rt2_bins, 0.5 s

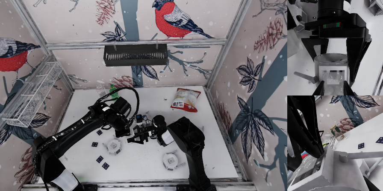R 255 35 125, -26 96 -1, 79 21 -58, 78. L 254 45 184, 7 -32 -95, -96 -27 2, 28. Camera -97 -62 895, 65 2 -76, 0 -100 -3

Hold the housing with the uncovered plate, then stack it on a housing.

0 128 128 128 128 128 128 79 128 127 128 128 128 128 141
